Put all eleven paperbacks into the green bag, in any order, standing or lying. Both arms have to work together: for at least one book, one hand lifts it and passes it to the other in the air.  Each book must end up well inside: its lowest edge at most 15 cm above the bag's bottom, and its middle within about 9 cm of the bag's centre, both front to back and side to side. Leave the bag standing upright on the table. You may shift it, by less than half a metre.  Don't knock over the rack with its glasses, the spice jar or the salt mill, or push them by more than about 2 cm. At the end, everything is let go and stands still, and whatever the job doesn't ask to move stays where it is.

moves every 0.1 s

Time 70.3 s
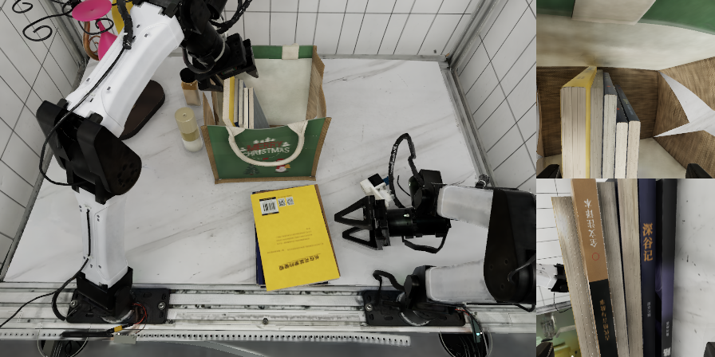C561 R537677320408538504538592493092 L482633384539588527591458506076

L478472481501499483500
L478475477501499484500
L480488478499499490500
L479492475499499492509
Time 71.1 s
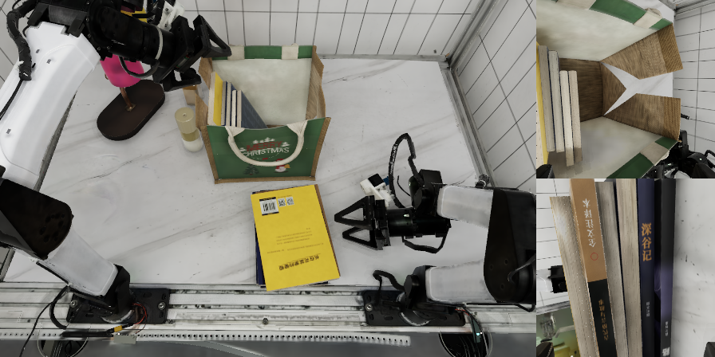C561 R537677320408538504538592493092 L473613371568565536570429497086

L482513480496498500508
L480519480494498501505
L481517482494498502500
L483516484494498503500
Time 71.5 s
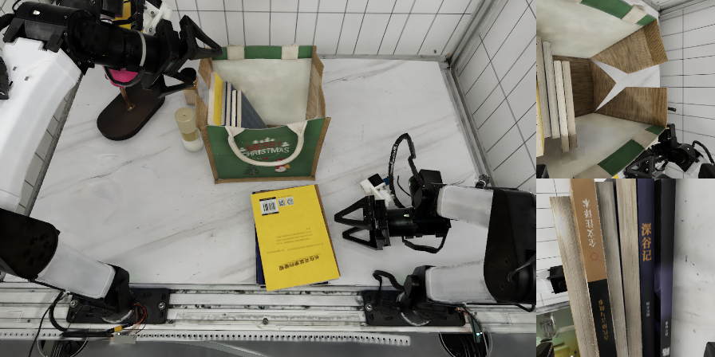C561 R537677320408538504538592493092 L470610367572559537565424494092

L485519486494498504500
L485522487493497504500
L485523488493497505500
L485522489493497505500
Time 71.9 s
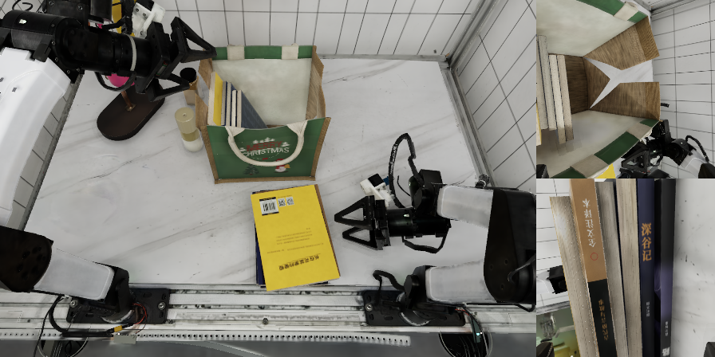C561 R537677320408538504538592493092 L469609364574556537562422493092

L485521489493497505500
L486523491492497506500
L488526493492497506500
L489527495491497507500
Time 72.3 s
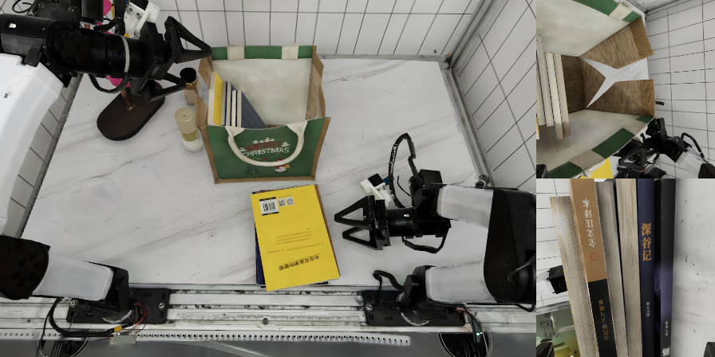C561 R537677320408538504538592493092 L468607362576553538560421491092

L489528496491497507500
L489527497491496508500
L489527496491496508500
L490526496491496508500
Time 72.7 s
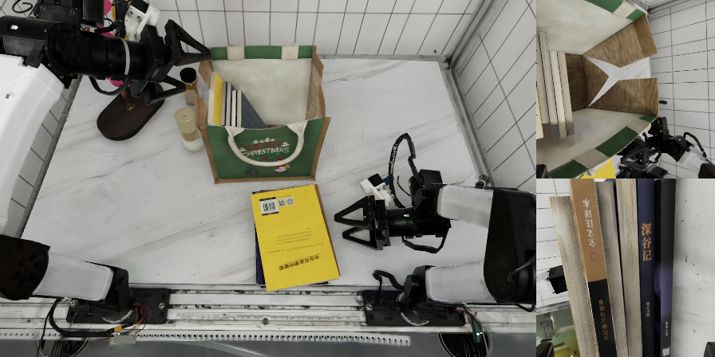C561 R537677320408538504538592493092 L467609362575555537561421493092

L491522497492497507500
L493515498494498505500
L496510499496498503500
L499506500
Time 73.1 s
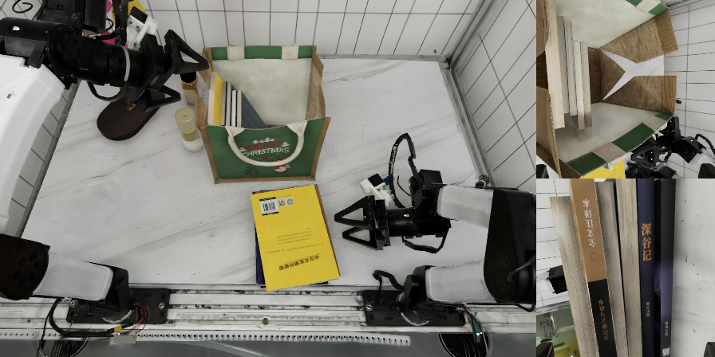C561 R537677320408538504538592493092 L465613361571561536566425498092

L501504501
L502502501
L502501501
L502500501
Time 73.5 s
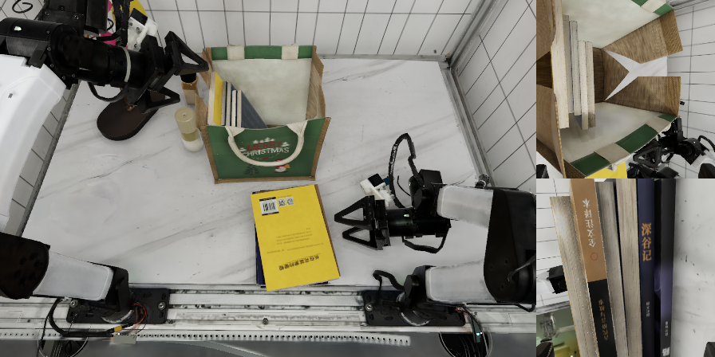C561 R537677320408538504538592493092 L465614361570562536566425499092

L502500500
L502499500
L502499500
L501498500
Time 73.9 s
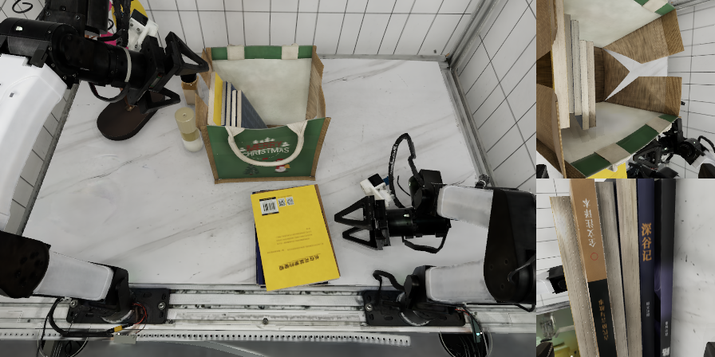C561 R537677320408538504538592493092 L465614361570562536566425500092

L501498500
L501498500
L501498500
L501498500
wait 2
L506502486500501495500
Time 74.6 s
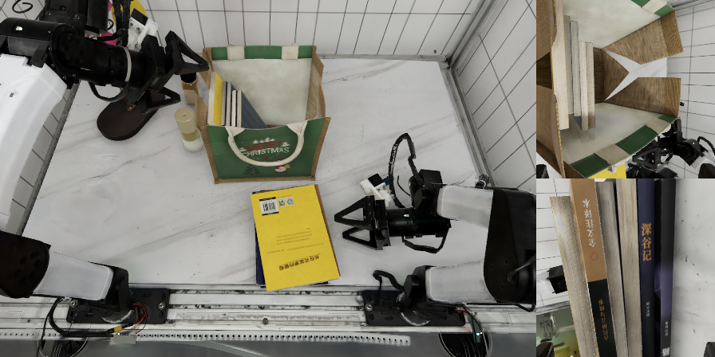C561 R537677320408538504538592493092 L465614361570561536566425500092

L511506473500500492500
L513505466500500490500
L514497463502500490500
L513495465503500490500
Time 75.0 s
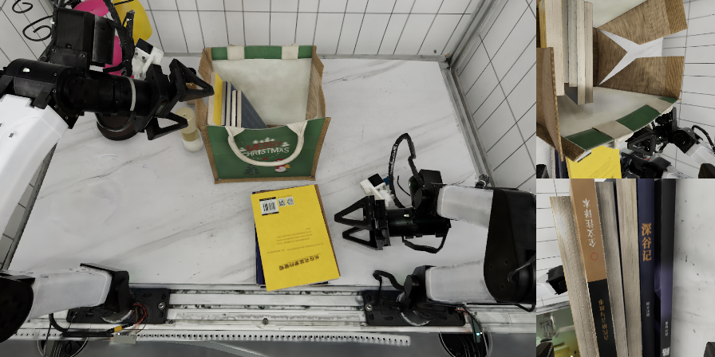C561 R537677320408538504538592493092 L468619350575557534560420503092

L513503463501500491500
L514507462499500491500
L514507463500499491500
L513505468500498491500
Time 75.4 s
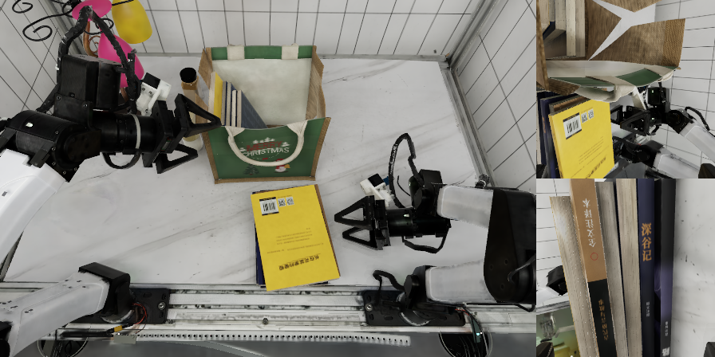C561 R537677320408538504538592493092 L473624336580552531554416503092

L518505473501498491500
L524506479502498491500
L524506486502498492500
L527506493502498493500
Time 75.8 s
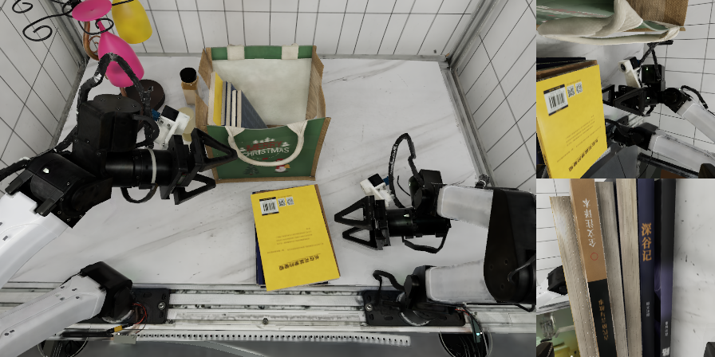C561 R537677320408538504538592493092 L481630325585547525548412503092

L530503497502498492500
L535504497503499492500
L537507496502500492500
L537508498501500493500
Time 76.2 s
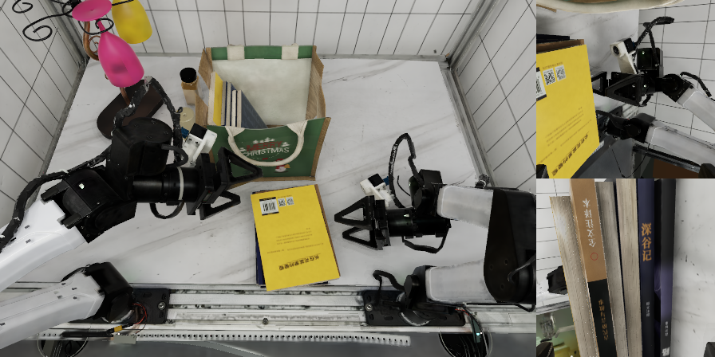C561 R537677320408538504538592493092 L492635319588543519544410503092

L537508499501500492500
L527501502502499493500
L526503501502500494500
L527505498502501494500
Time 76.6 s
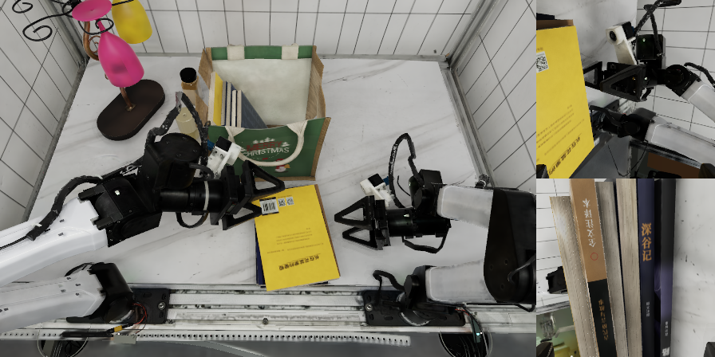C561 R537677320408538504538592493092 L501640317590541514541409503092

L531513495501502495500
L527521493500502497500
L521521496501501498500
L512520499501499498500
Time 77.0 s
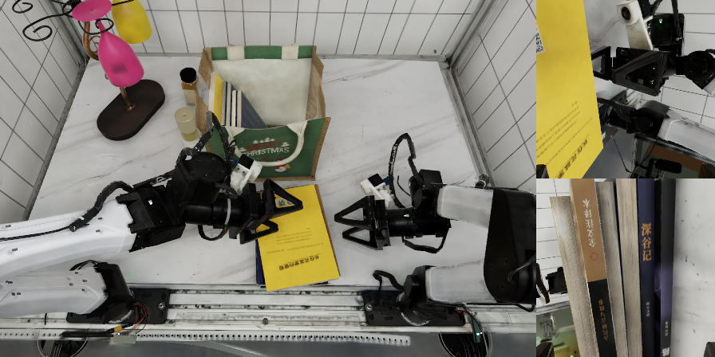C561 R537677320408538504538592493092 L508649312590542507542409504092

L507520500502498499500
L500523500500497503500
L496527500498497506500
L492528500497497509500
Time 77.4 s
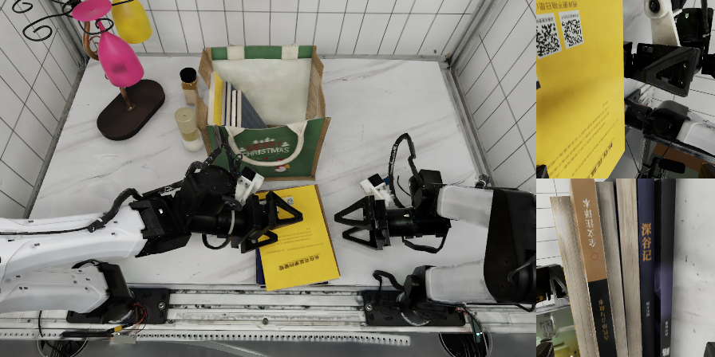C561 R537677320408538504538592493092 L508658310589546505545411506092

L488531499496497511500
L486534500496497512500
L485537502496496513500
L485536506496495513500
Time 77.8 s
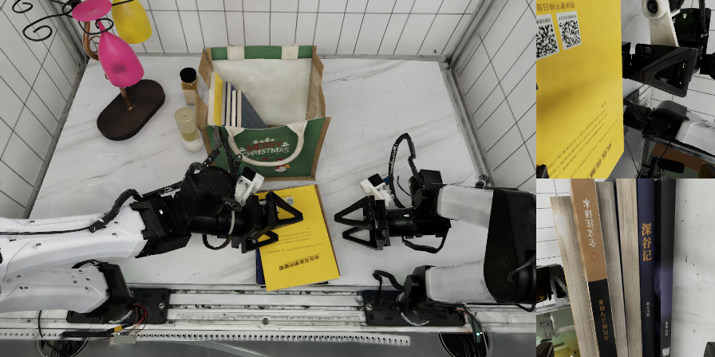C561 R537677320408538504538592493092 L508658310589545506544411505092

L486535509497495513500
L485534513498494513500
L484533517499493513500
L483533519499492514500
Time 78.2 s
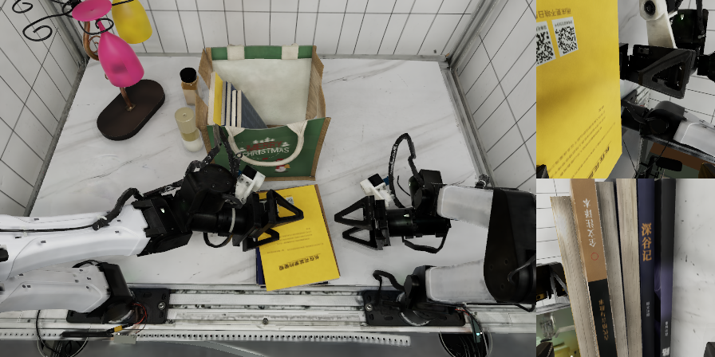C561 R537677320408538504538592493092 L509658311590543505543410506092

L483532521500491514500
L483532520500491514500
L484531519500491514500
L485528515500493513500
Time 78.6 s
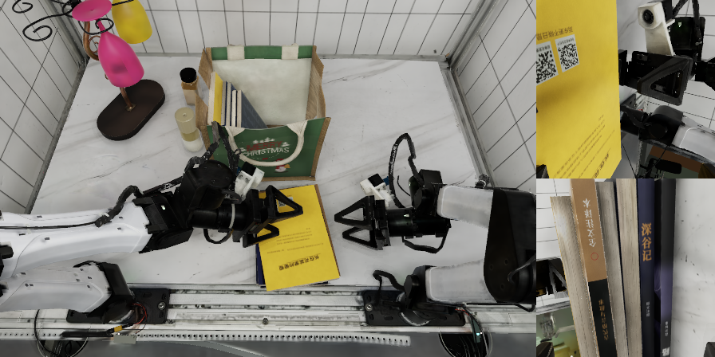C561 R537677320408538504538592493092 L509658314590543506543410505092

L487525512499494512500
L490518509499496509500
L492511507500497507500
L494504504500499505500
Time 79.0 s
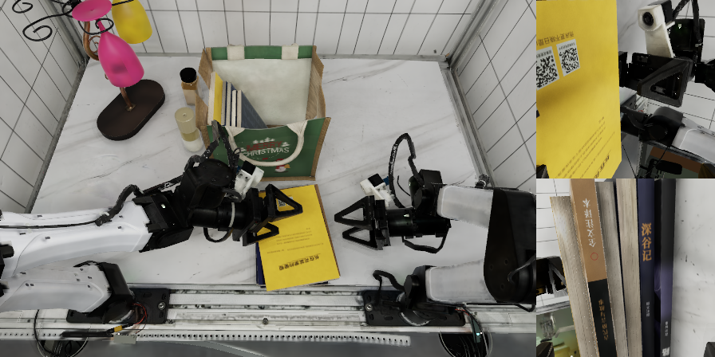C561 R537677320408538504538592493092 L508658314590543507543410505092

L495498502500500503500
L491493499500501503500
L486489497500502502500
L477487494500503502500
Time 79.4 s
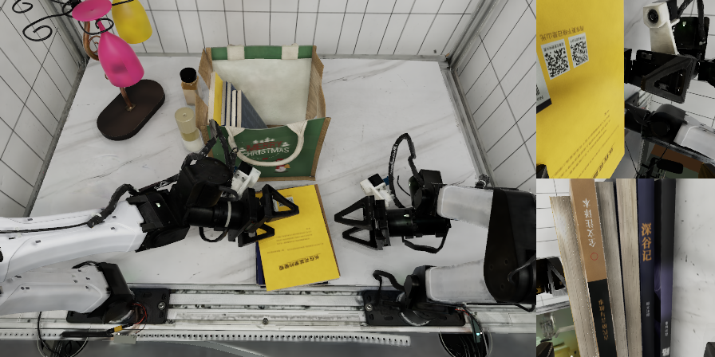C561 R537677320408538504538592493092 L506657313589545505545411507092

L470486493501503501500
L463491492502503500500
L459499490503503499500
L461508493503503498500
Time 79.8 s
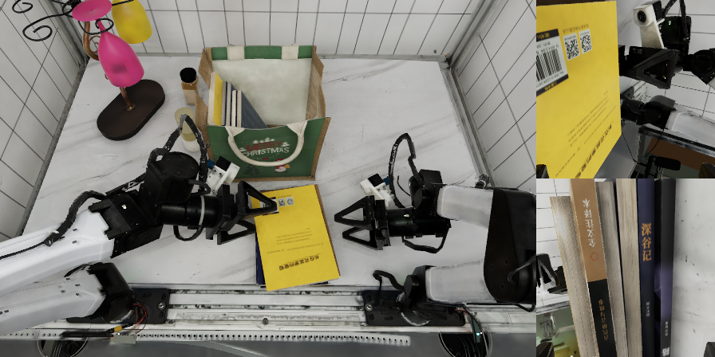C561 R537677320408538504538592493092 L495652313591541506541409504092

L466508496505502496500
L479510501508502493500
L490511504510501490500
L497516505510502489500
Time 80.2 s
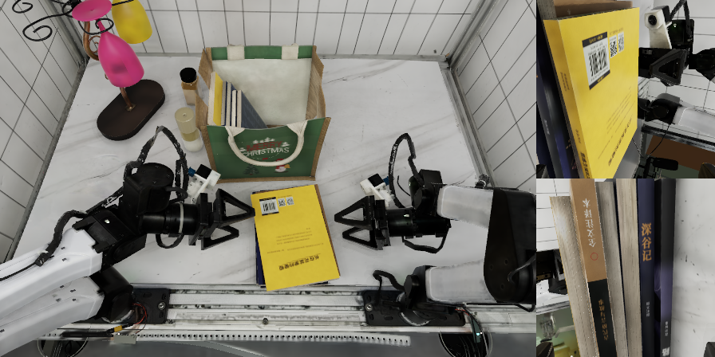C561 R537677320408538504538592493092 L487658312592538508538407503092

L500516507512501487500
L500513507509501491500
L500507505507500493500
L501499506506500495500
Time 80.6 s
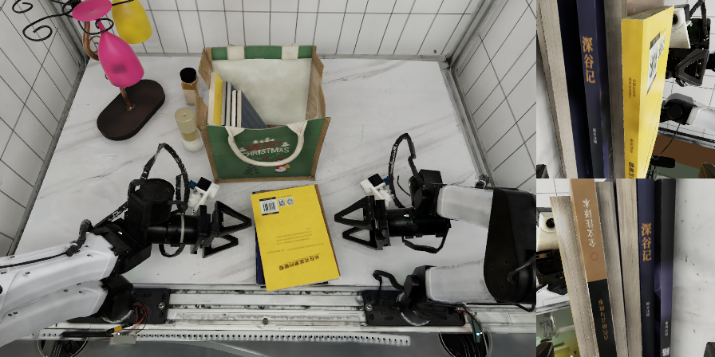C561 R537677320408538504538592493092 L486669312594534508534406503092

L501498505505500496500
L499503503
L498504502501499499500
L498504502
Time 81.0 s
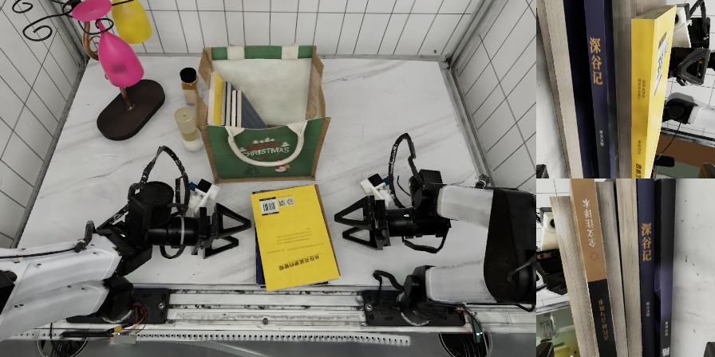C561 R537677320408538504538592493092 L486671312594533507533406502092

L498504503501499499500
L498505503500499500500
L498505503
L499501503
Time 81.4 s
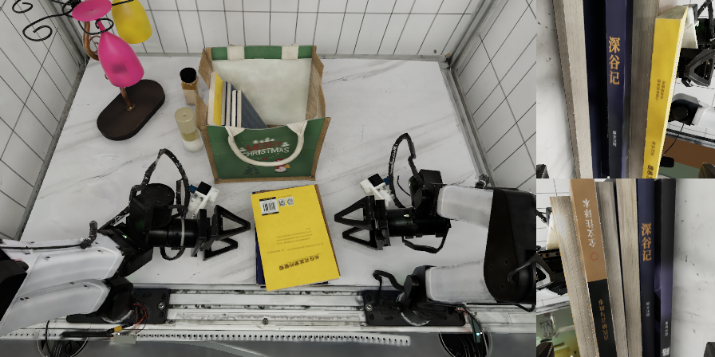C561 R537677320408538504538592493092 L485674312594534507534406504092

L499500503
L500497503
L500497504
L499498503
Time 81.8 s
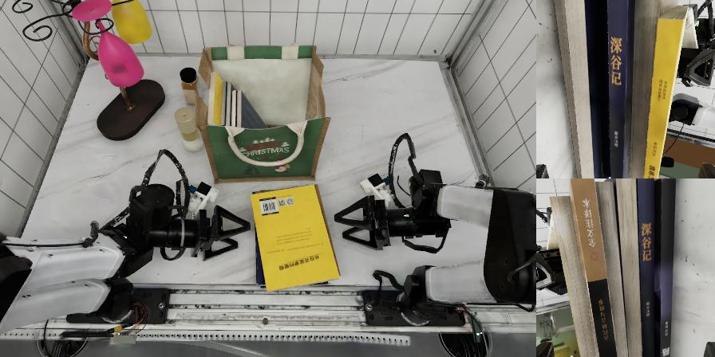C561 R537677320408538504538592493092 L485674312594533507533406504092

L499498503
L499498502
hold
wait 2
L497500492495500506500
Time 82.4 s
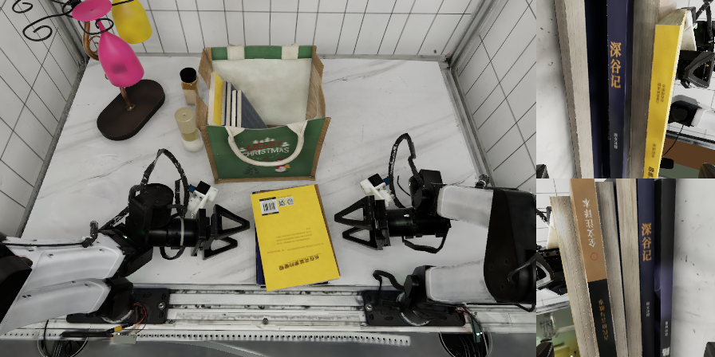C561 R537677320408538504538592493092 L485674312594533508533406504092

L495502483489500512500
L498486480491500513500
L502476482492499513500
L510468486495495510500
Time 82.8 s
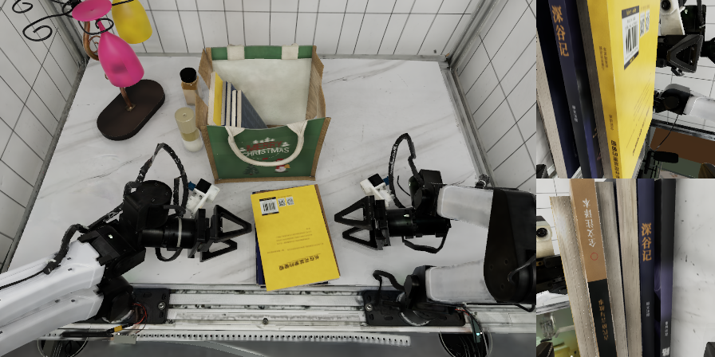C561 R537677320408538504538592493092 L487663307593535505535406500092

L516465488497492507500
L522474487498491504500
L524481489498489502500
L525484493499488500500
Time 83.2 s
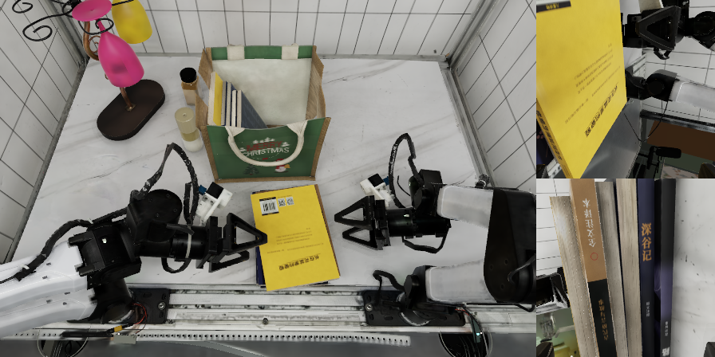C561 R537677320408538504538592493092 L494654298593537503537407499092

L528485491499488498500
L531481490500489496500
L533479486500491494500
L534479485500493494500
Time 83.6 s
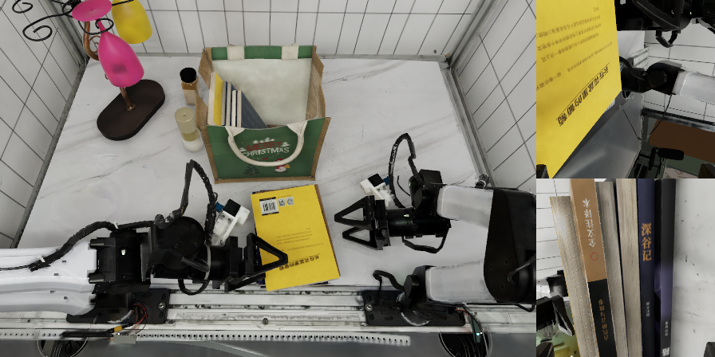C561 R537677320408538504538592493092 L502654289592539504539408500092

L534479483500494494500
L533480481500496494500
L531484482500497494500
L529491484500498494500
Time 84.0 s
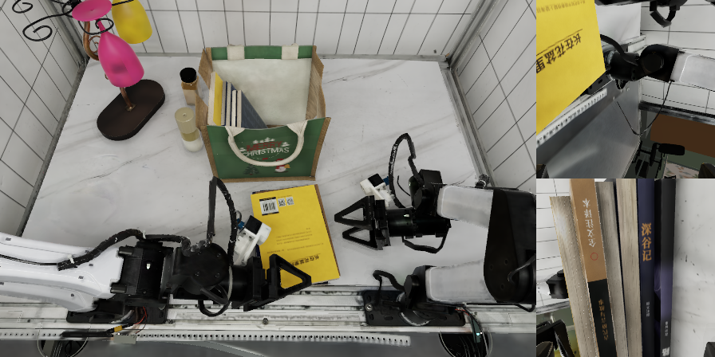C561 R537677320408538504538592493092 L510653281592539502539408498092

L523502491499499496500
L518508496499499497500
L512507502499499497500
L507509504499499499500
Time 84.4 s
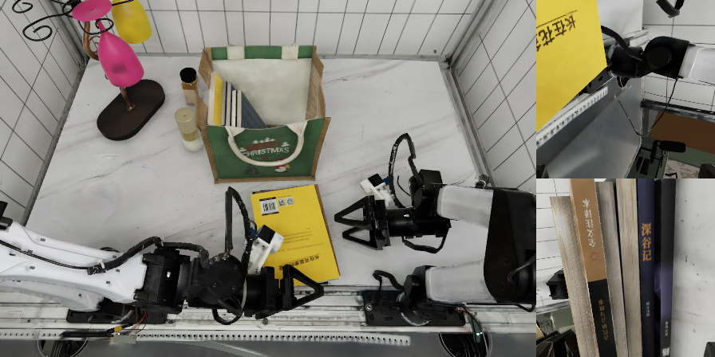C561 R537677320408538504538592493092 L516658279592538500538408497092

L502508509
L500506512500500501500
L499504514
L498505514
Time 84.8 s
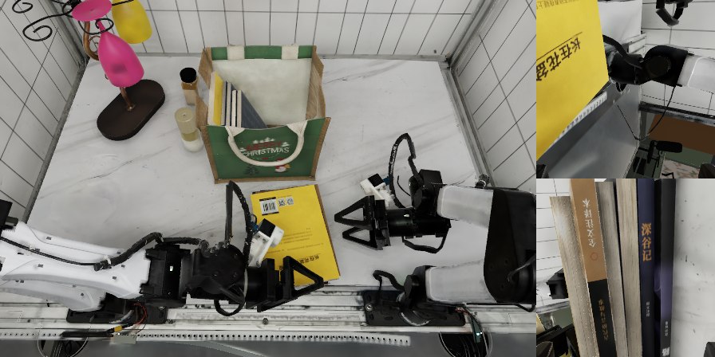C561 R537677320408538504538592493092 L516658282593537499537407499092

L498506514
L497507515501499503500
L497508514501497504500
L497509511501498504500
